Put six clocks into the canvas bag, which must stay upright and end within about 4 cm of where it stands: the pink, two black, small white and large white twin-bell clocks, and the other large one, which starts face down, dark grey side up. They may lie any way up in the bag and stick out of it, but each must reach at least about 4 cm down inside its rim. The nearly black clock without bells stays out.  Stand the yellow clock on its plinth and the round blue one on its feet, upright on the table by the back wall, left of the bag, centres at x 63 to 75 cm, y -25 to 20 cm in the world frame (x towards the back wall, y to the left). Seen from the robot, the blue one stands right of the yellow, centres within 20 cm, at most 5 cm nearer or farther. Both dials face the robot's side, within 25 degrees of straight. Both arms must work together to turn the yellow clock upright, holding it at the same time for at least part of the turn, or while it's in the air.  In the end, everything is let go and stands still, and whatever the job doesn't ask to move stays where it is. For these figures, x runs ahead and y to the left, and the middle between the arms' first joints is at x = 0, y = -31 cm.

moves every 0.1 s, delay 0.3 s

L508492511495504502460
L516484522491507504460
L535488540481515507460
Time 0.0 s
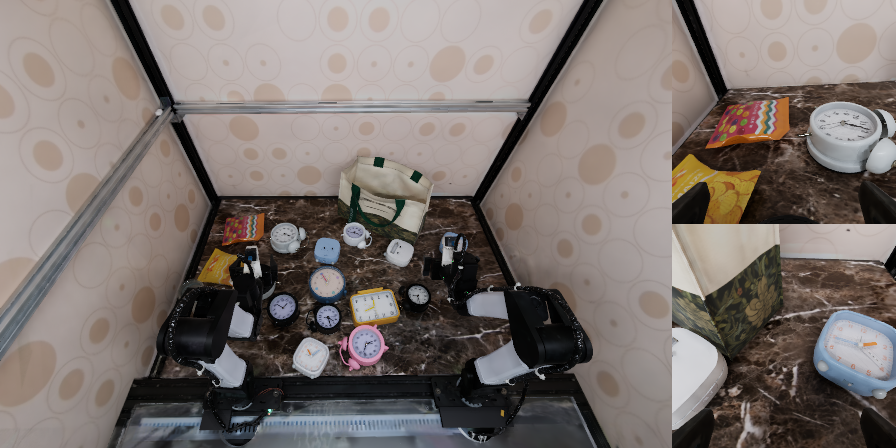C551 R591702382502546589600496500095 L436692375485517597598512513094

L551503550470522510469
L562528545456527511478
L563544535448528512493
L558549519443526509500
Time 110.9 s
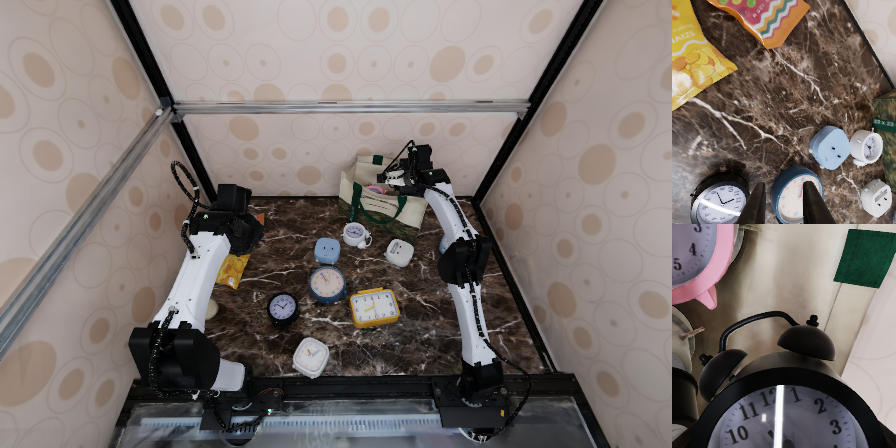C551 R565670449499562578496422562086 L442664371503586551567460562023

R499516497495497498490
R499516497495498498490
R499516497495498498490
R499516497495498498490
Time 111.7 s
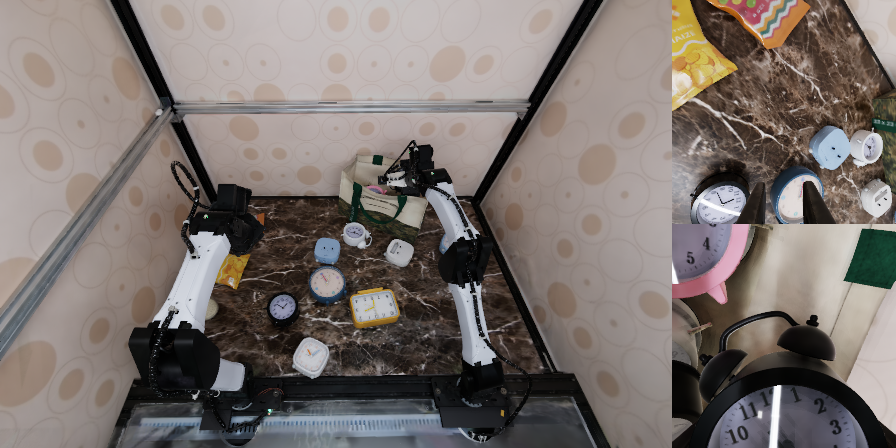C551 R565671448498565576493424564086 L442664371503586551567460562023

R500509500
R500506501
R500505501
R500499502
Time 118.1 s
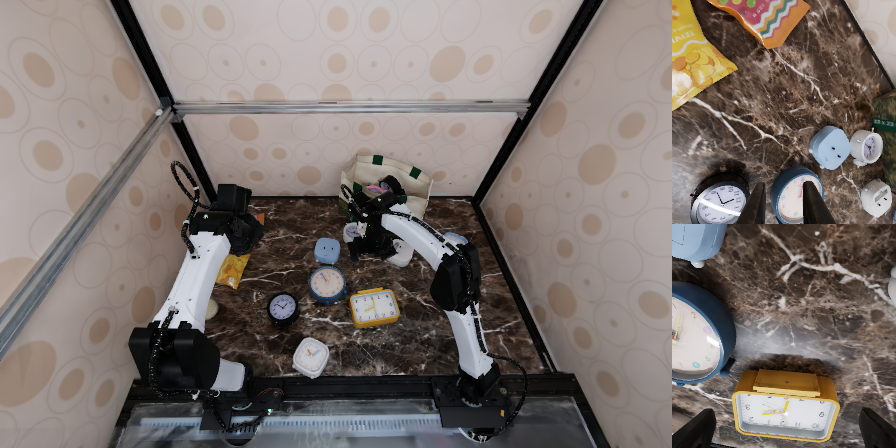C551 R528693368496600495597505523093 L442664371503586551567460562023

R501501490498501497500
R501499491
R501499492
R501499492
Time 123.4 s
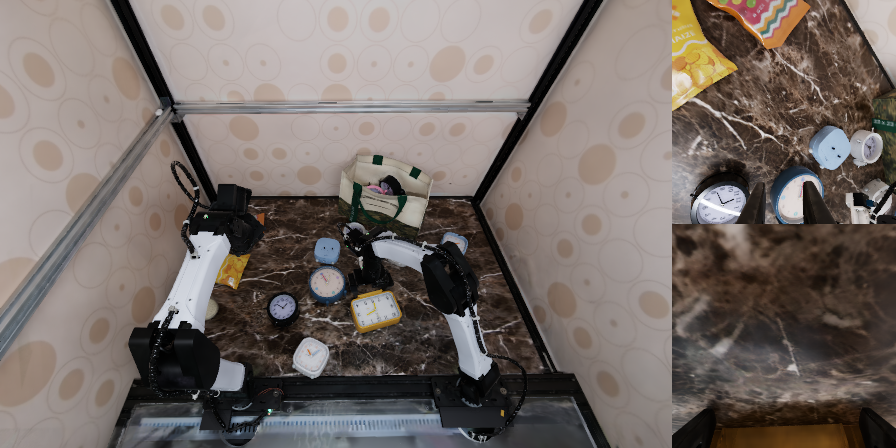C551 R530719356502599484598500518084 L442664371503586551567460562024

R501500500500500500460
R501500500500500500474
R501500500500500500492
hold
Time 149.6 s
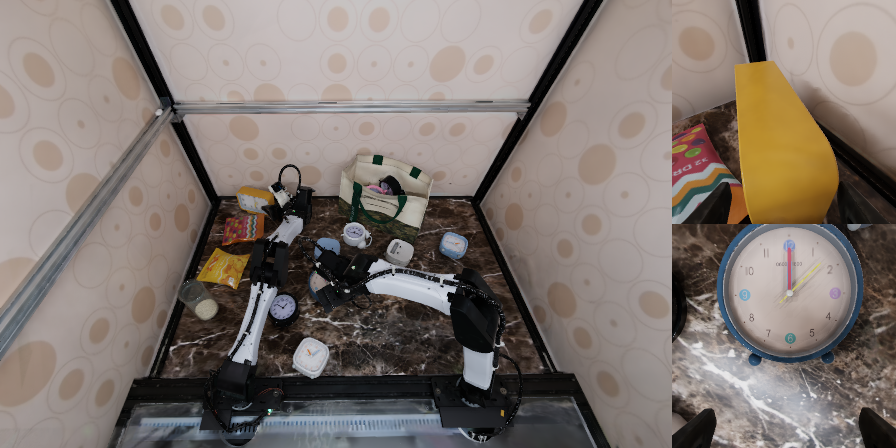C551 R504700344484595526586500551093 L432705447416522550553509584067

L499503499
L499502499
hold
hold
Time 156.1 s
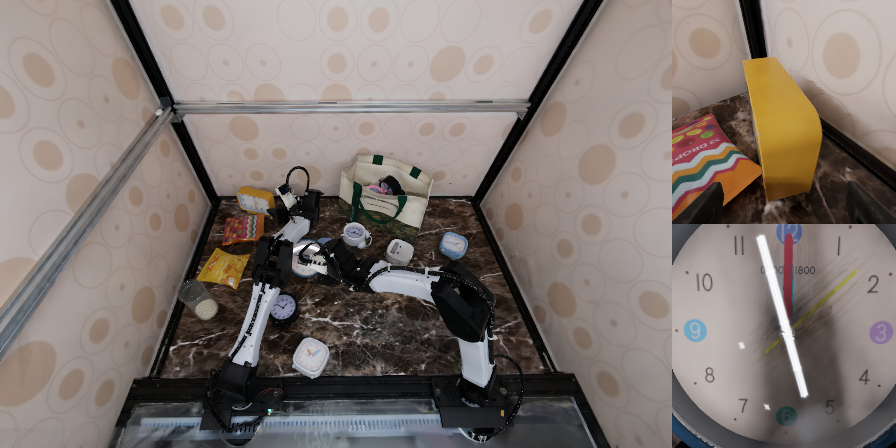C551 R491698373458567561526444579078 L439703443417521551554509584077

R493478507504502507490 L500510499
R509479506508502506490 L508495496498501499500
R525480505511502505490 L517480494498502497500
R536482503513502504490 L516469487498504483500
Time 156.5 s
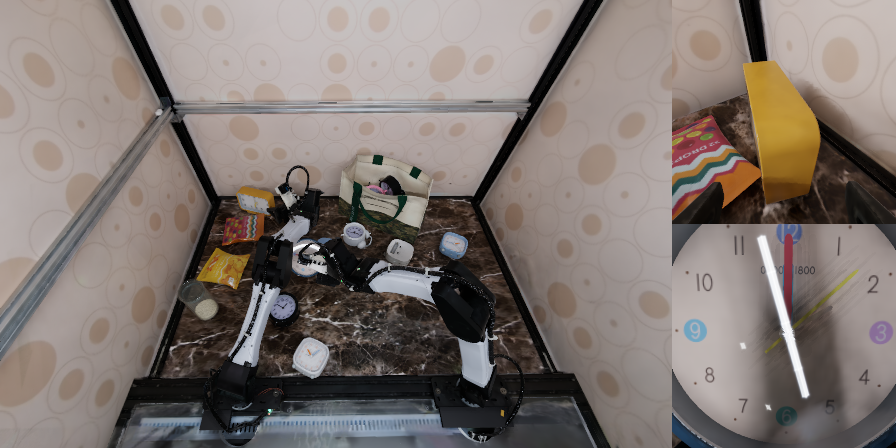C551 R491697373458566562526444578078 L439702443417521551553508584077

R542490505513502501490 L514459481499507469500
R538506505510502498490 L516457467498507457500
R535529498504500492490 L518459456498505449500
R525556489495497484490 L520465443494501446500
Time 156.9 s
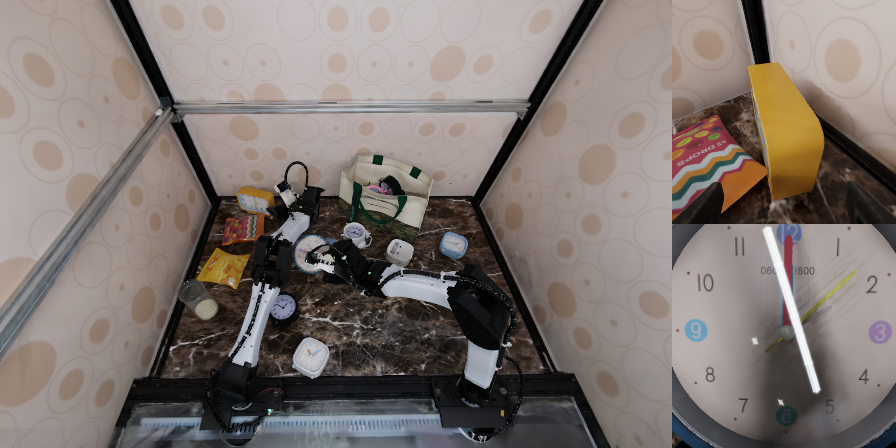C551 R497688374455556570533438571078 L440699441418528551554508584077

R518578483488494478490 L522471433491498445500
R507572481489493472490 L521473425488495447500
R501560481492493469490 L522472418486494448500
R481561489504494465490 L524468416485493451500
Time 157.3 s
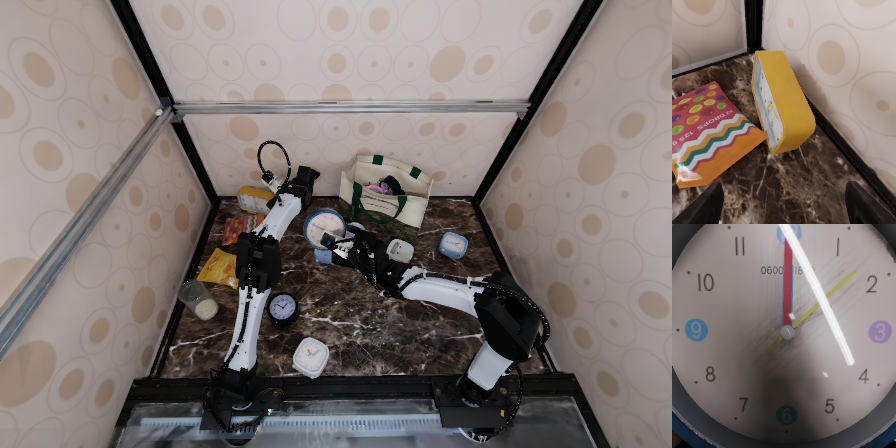C551 R505670380455532583549431553078 L446682430441559555556481580077

R460562497516495463490 L525466415485492453500
R453567506523498462490 L526466415485493457500
R456575511526503460490 L526468415484493459500
R468570507524508462490 L524470423486495464500
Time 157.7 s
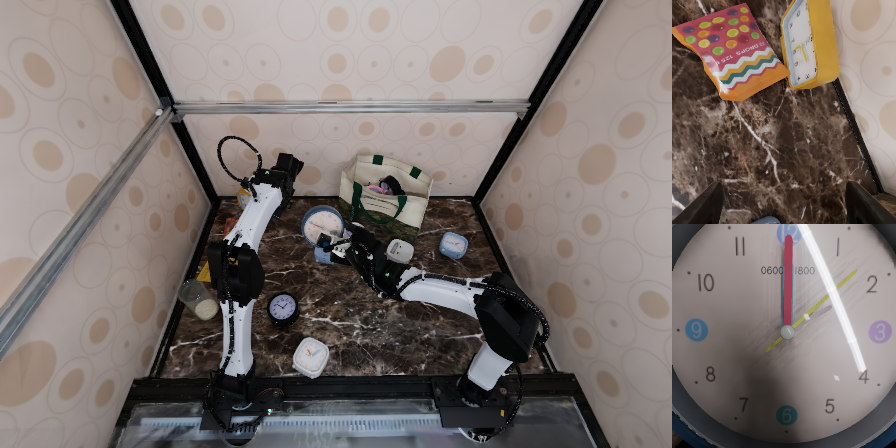C551 R502665380458523587545422543078 L450669408472584546538465586077

R472555502524510466490 L522472430487495467500
R472546491519509471490 L522484441489497472500
R470546483515508473490 L522493449490497475500
R476557485505505472490 L519499465492499482500
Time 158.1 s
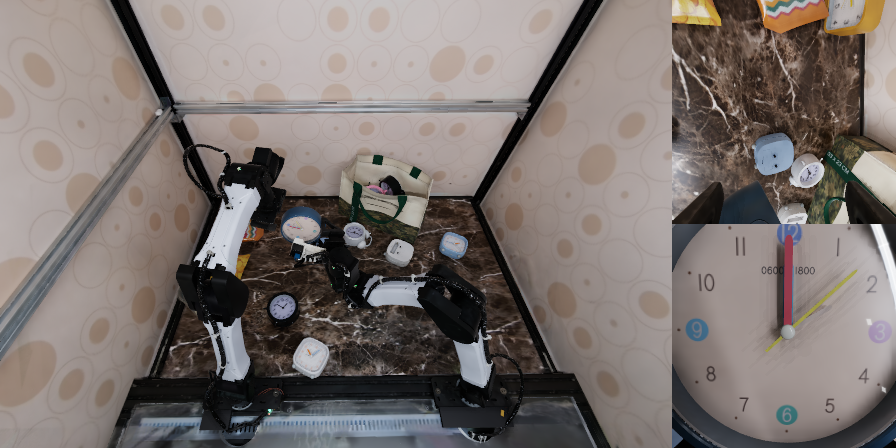C551 R488666384467498594535407510078 L455658386502593537519463591077

R481564492499502472490 L517502475493501486500
R486566500495499472490 L518503483493503490500
R484569502493496473490 L515505484493503492500
R481570503492495474490 L513505483493503494500
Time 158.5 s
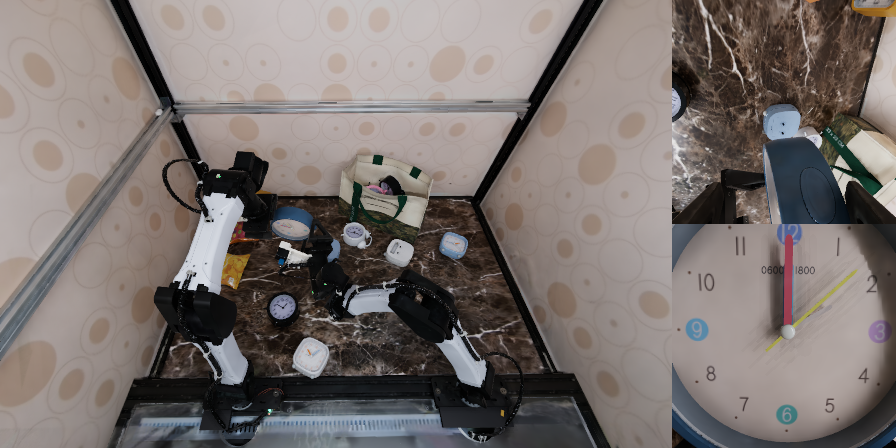C551 R483660380480478595533407485078 L456653376515592536506463593077

R480571502491494474490 L512505483493503495500
R480570502491494475490 L511504483493503495500
R481566502491495475490 L511501484494504495500
R482565502490495475490 L511500485495504495500
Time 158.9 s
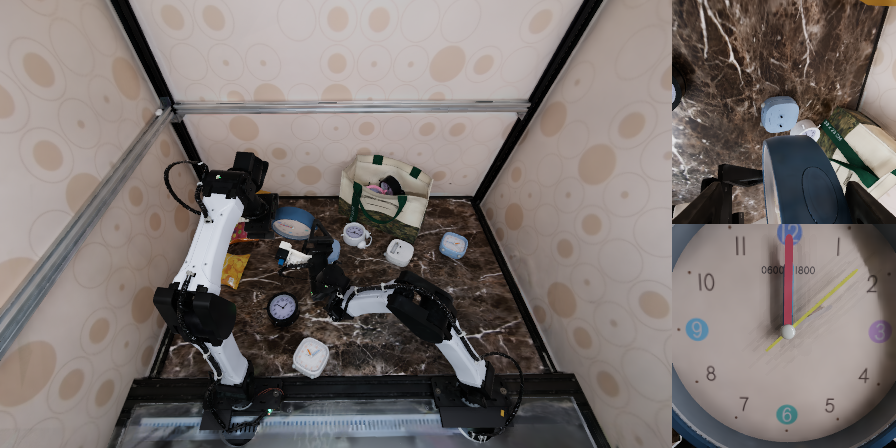C551 R484660379483476595532407482078 L457654376519592535505463593077

R484561503490496476490 L509500488496504496500
R490551503491498479490 L505498495500503498500
R495536502492500485490 L500496501
R498522501494500490490 L496495505504499502500
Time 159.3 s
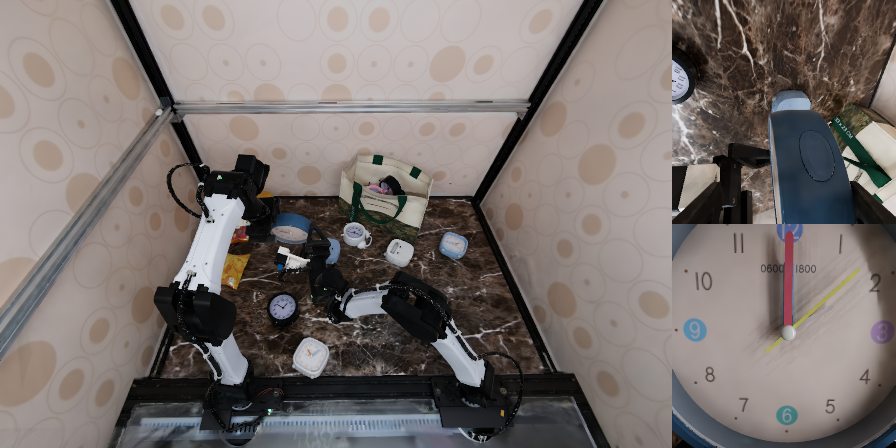C551 R482666379478477595526405483079 L459655372523593529505469595077

R500509501497501495490 L495495509505499502500
R501503501 L495497509504498502500
L496497509504498502500
R502497501 L496497508504499502500
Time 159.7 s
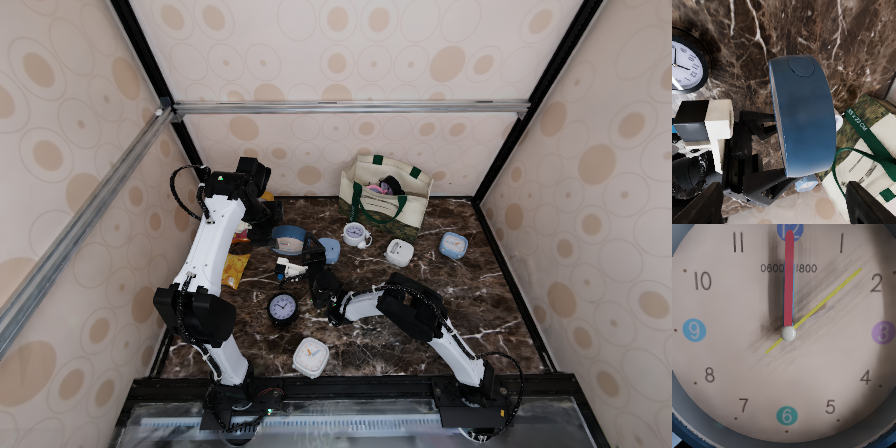C551 R480676380473487596511401490079 L461655369526593525507472596077

R502496501 L497498507503499501500
R502496500 L498498504
R501496500 L499499502
R501496500
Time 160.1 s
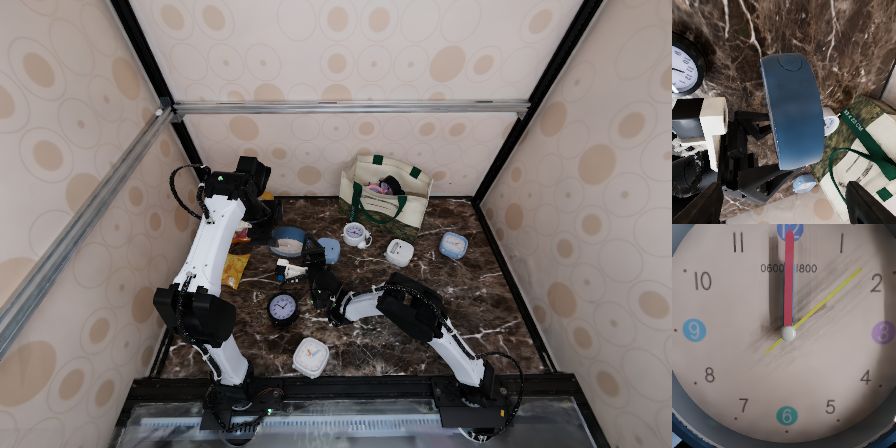C551 R479678380473489596509401491079 L461655370525593527507470595077

R501496501
R501496500
R500496500
R500496500
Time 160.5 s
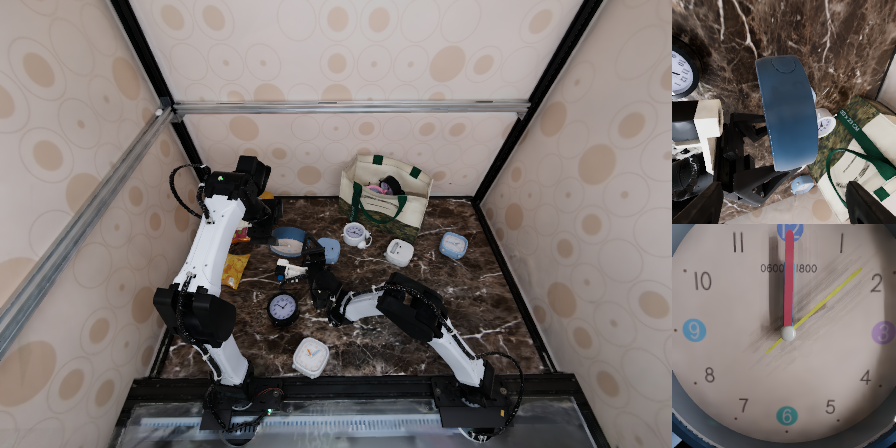C551 R480678380473489596509401491079 L461655371525593529507469595077

R500496500 L507510507503498503500
R500496500 L513521514505495505500
R500496500 L512529515504495505500
R500496500 L508530515503496503500
R500496500 L501524515503496501500
R500496500 L500520513502496500500
R500497500 L500512509502497500500
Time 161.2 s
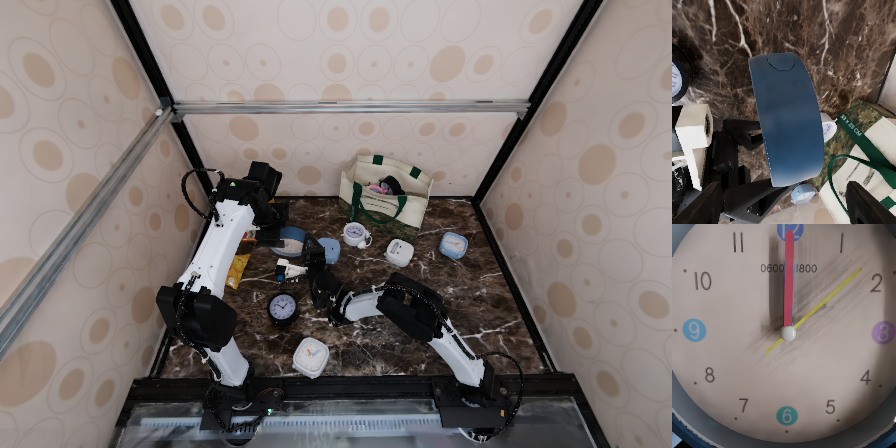C551 R480678380474489596509401491078 L464660373521593531508467594077

R500497500 L500508505
R500498500 L499506502
R500498500 L499506500
R500498500 L499506499
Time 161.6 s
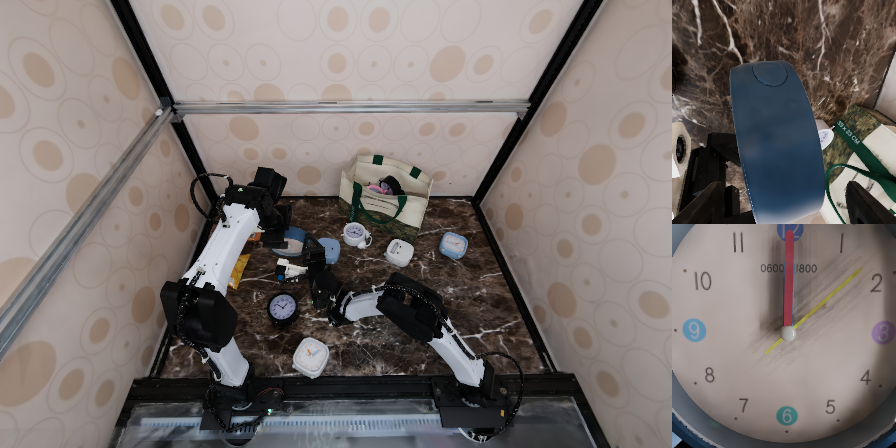C551 R480677380474488596510401491078 L465665376520592534506464593077

L499506498
L499506498
L499504499
L500501499
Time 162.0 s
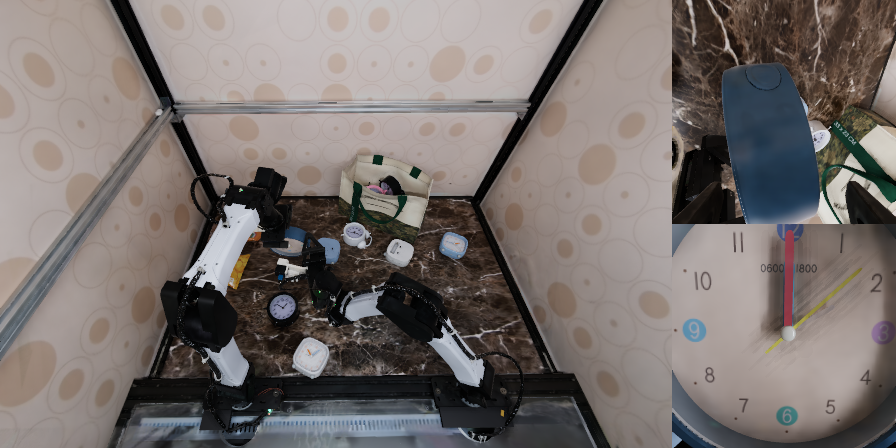C551 R480677380474488596510401490078 L465665377519592535506463593077

hold
hold
L500500500500500500460
L500500500500500500460
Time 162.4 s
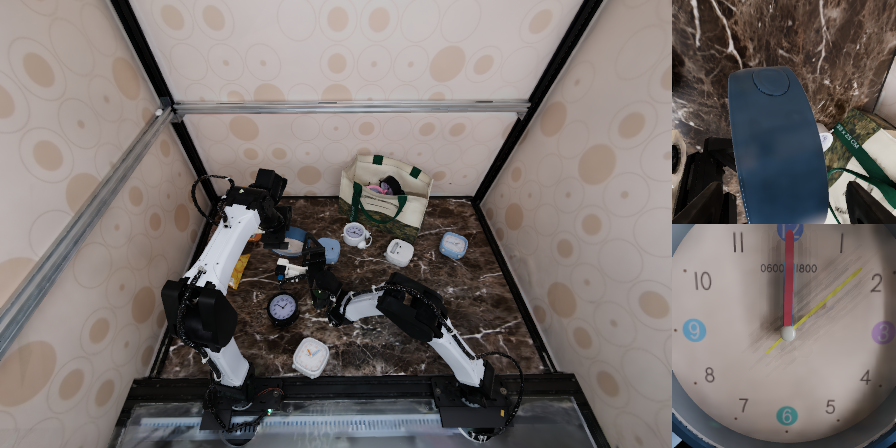C551 R480677380474488596510401490078 L465667377519592534505465593077

L500500500500500500460
L500500500500500500460
L500500500500500500460
L500500500500500500460
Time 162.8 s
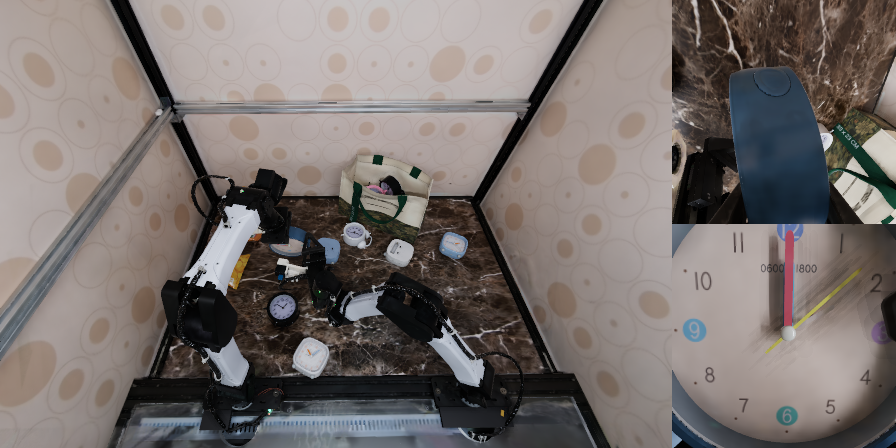C551 R480677380474488596510401490078 L465667377519592534505465593045

hold
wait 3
R500499500500500500516
R500499500500500500516
R500499500500500500515
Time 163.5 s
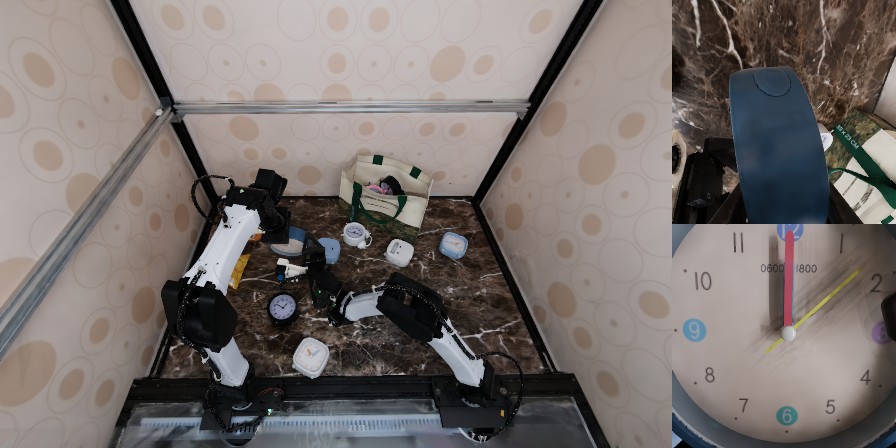C551 R480677380474488596510401490078 L465667377519592534505465593045

R500503500
R500504500
R500504500
R500504500
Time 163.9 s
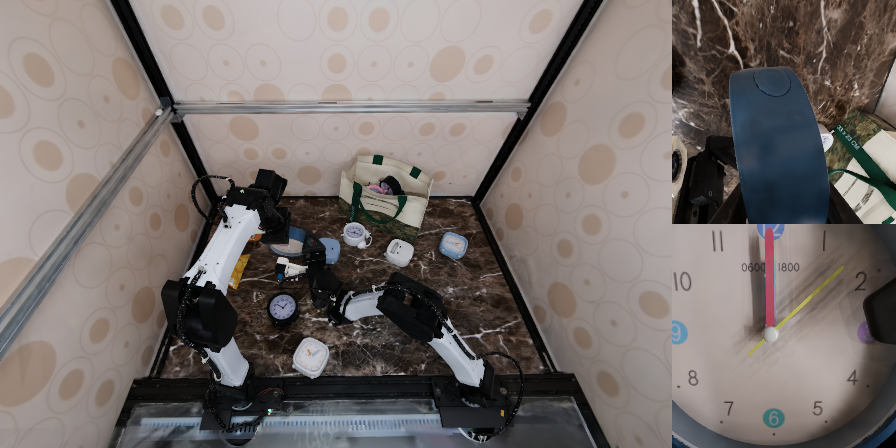C551 R480676380474487596512401490093 L465667377519592534505465594045

R500504500
R500504500
R500504500
R500504500
R500504500
R500504500
R500504500
R500504500
R500503499
R500503500
R500503500
R500502500
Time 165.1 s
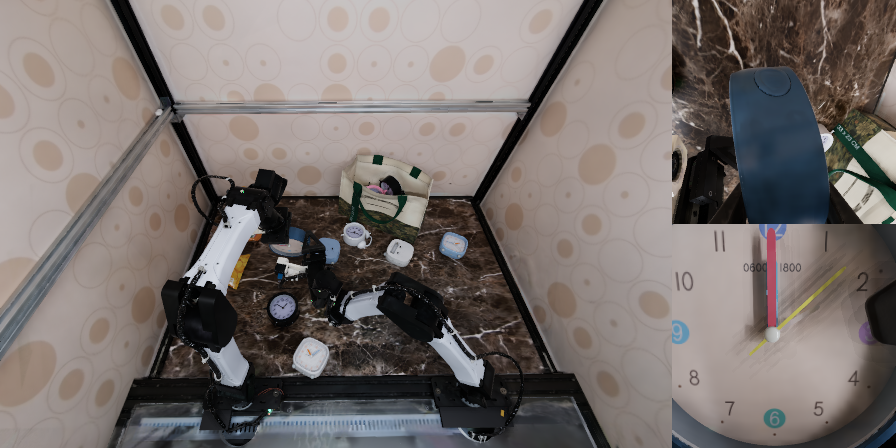C551 R480676380474487596511401490093 L464667377519592534505465594045

R500502499
R500502500
hold
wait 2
R511506483
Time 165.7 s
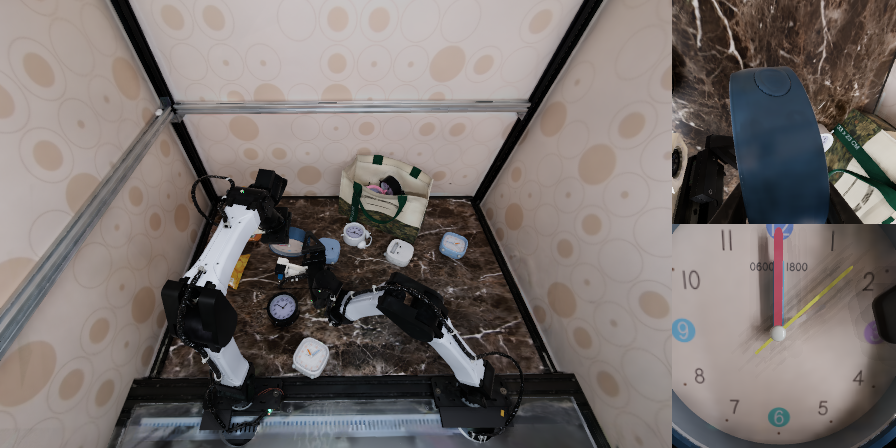C551 R480676380474488596510401490093 L464667377519592534505465594045

R523511466
R542499463500500499500
R550480465502499501500
R564463485502498502500
R574456501502497503500
R579463513501497504500 L501502521505506507490
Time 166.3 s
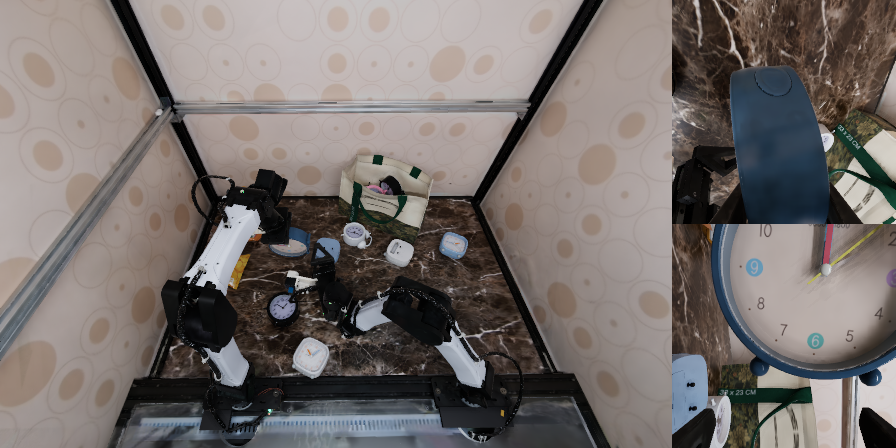C551 R489683371472494596503400494093 L465667377519592533505465594045

R578476517499496504500 L503505541510512513490
R570485513499495504500 L501516565514518525490
R564488510499494503500 L501530579514522535490
R557488505501495503500 L500540582513522543490
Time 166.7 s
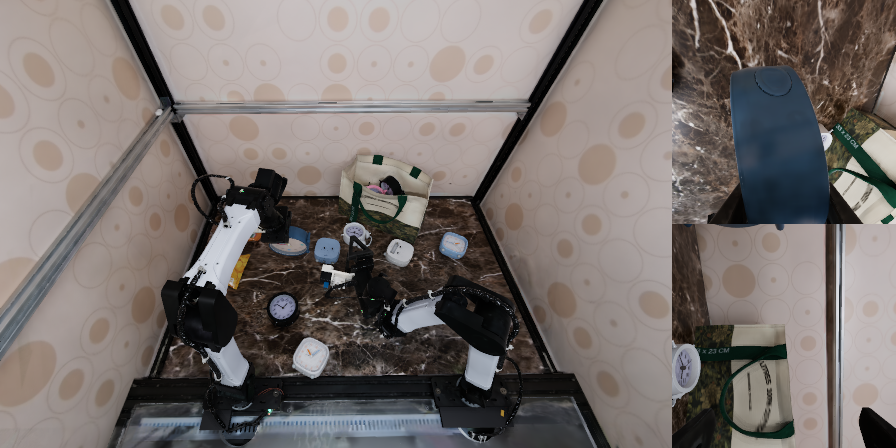C551 R517668371474491596506401492093 L464666379518592536507463592045

R552488502502497502500 L497541581514522548490
R526496499501496500500 L495540575514519551490
R505503499499495499500 L494538572514517554490
R491507500498494499500 L496536568513513555490
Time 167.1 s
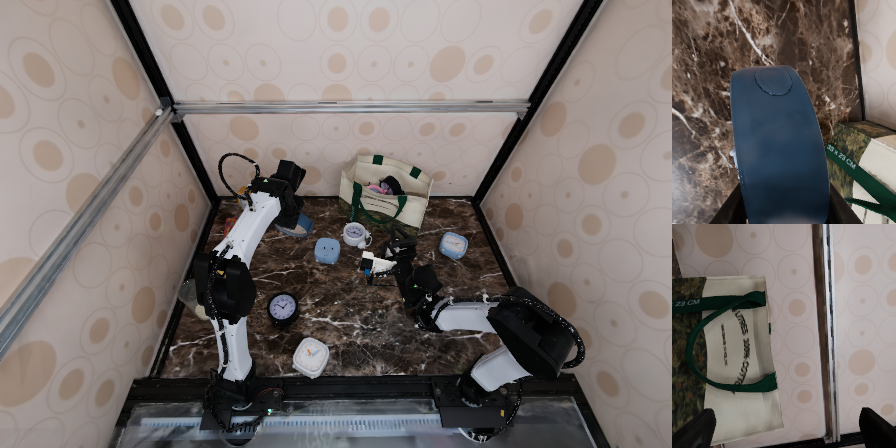C551 R544661376478488597511401490093 L467674401500589545537458583045

R492509501498496499500 L498534565513510556490
R495507501498497499500 L499527556514504554490
R496507501 L500520549515500551490
R497507502 L498513539515495543490
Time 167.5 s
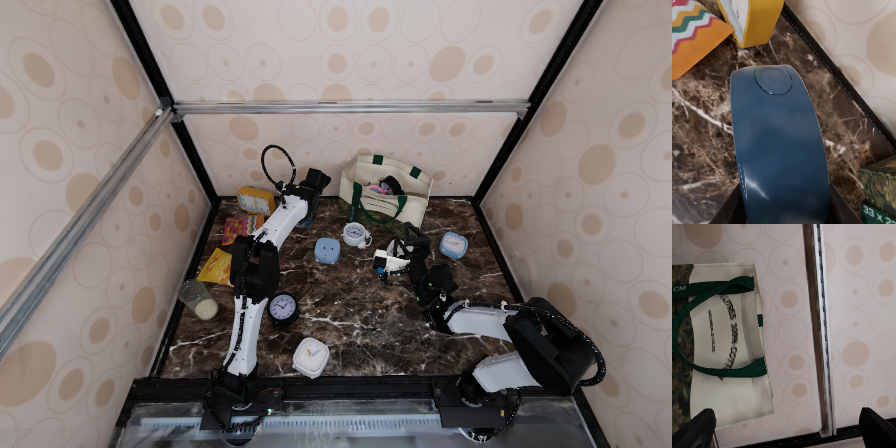C551 R549659375476486596512401489093 L469688421470576557568475569045

R497506501 L497510531516492537490
R499505501 L492511517513492526490
R500502501 L490515505509492518490
L490516499506494512490
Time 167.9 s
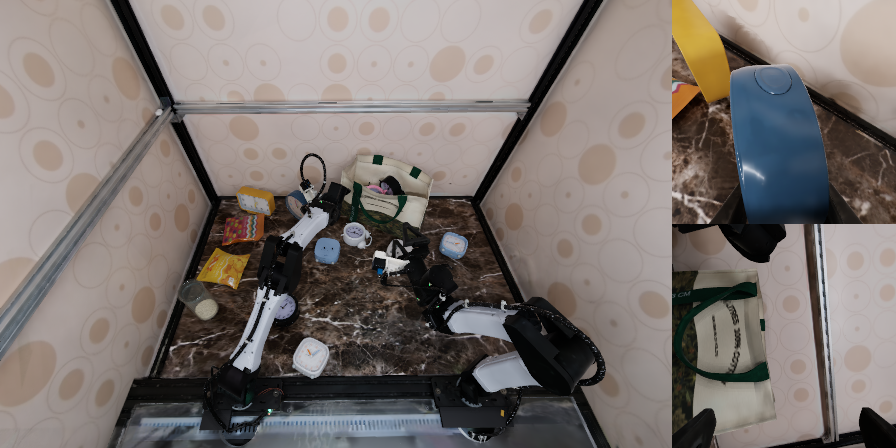C551 R548660375474487596512401490093 L473698436446551567578499563045

L492520497504495509490
L494521496501496507490
L495516497501496506490
L495513497500496506490
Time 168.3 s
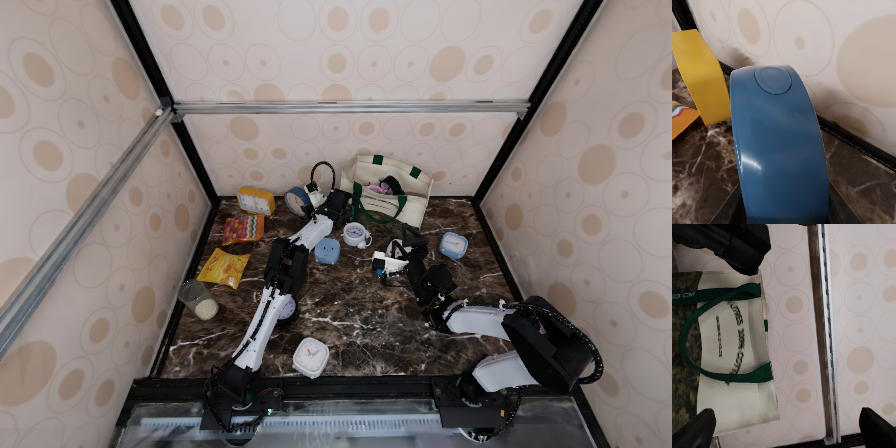C551 R548661375473488596512401491093 L472700440438537569576504565045

L495514496500497506490
L496515496499497506490
L496515496499497506490
L496515496498497505490
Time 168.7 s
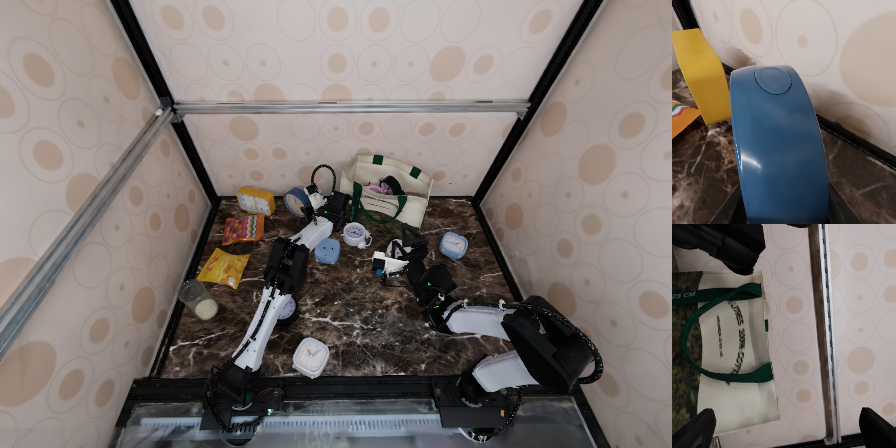C551 R548661375473488596512401491093 L472701440437535570575504566045

L498512496498498503490
L499506498
L499505499
L499505499
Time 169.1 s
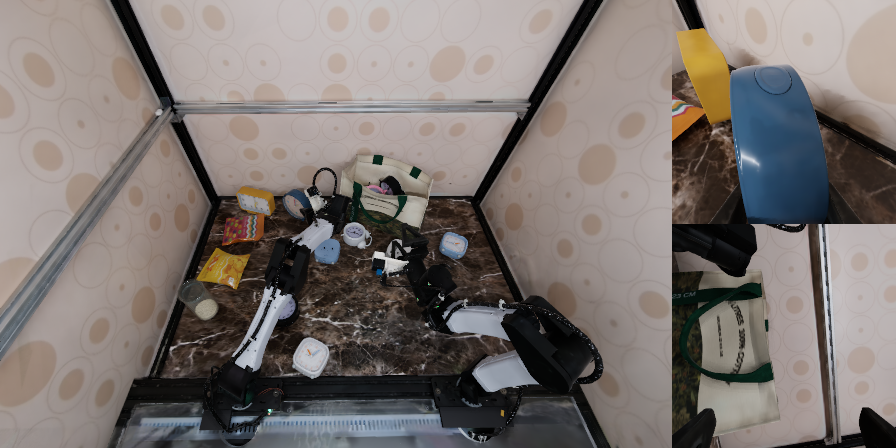C551 R548661375473488596512401491093 L471703439434532568573506568045

L499505499
L499504499
L499504499
L499505499
L500504499
L500504499
L500504499
L500504500
L501504500
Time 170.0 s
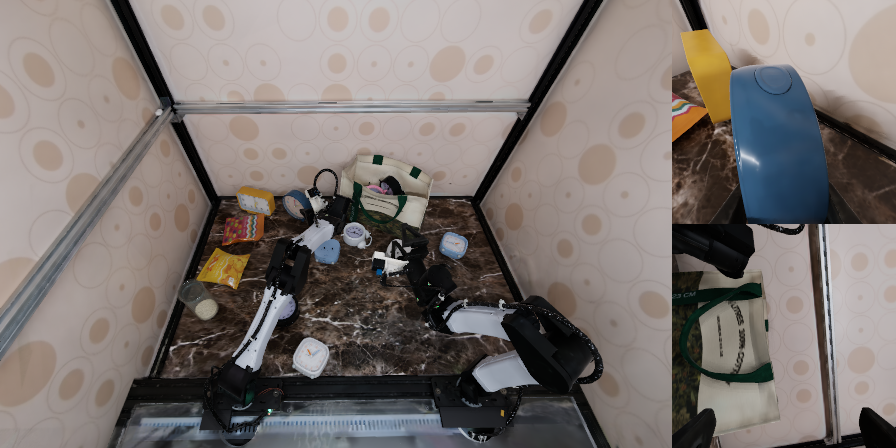C551 R548661375473488596512401491093 L471703439433531568573507568045

L501503500
L501504500
L501503500
L501503500
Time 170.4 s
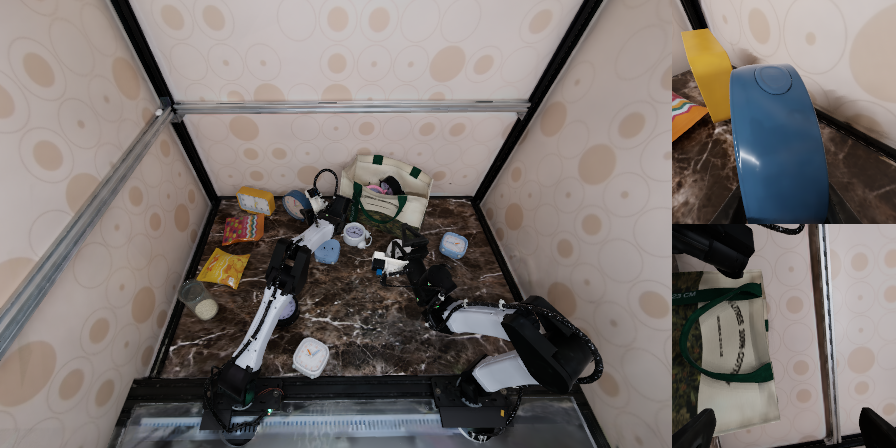C551 R548661375473488596512401491093 L471703439433531567572507569045

L501503500
L501503500499501500524
L501503500499501500524
L501503500499501500521
L500496501
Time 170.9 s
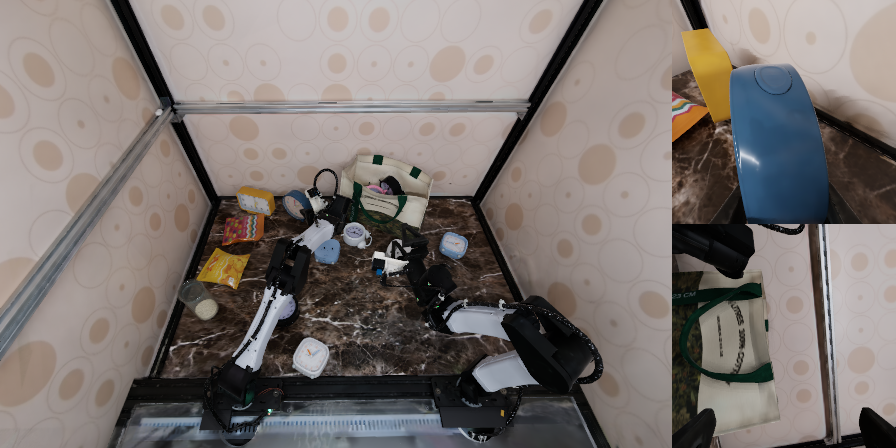C551 R548661375473488596512401491093 L471703438433532567572507569045

L500491502504499500500
L500489502504499500500
L500489502504499499500
L499490502504499500500
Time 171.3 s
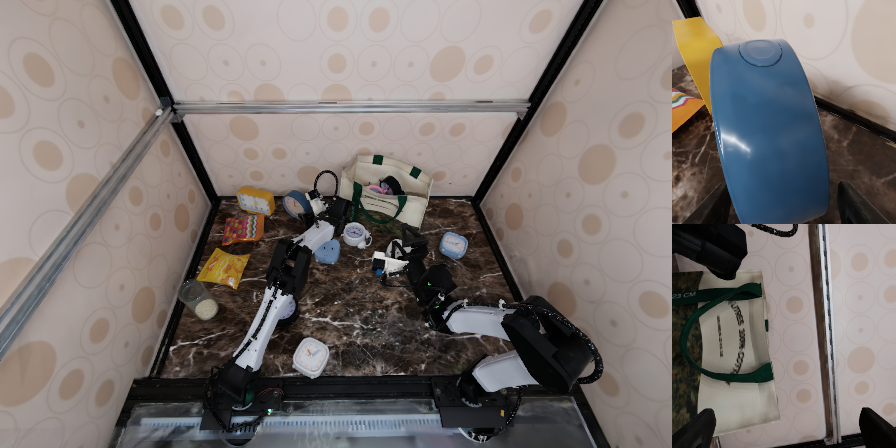C551 R548661375473488596512401491093 L471707438434534567573511567067

L499491501503499500500
L499491501
L499490501
L499491500
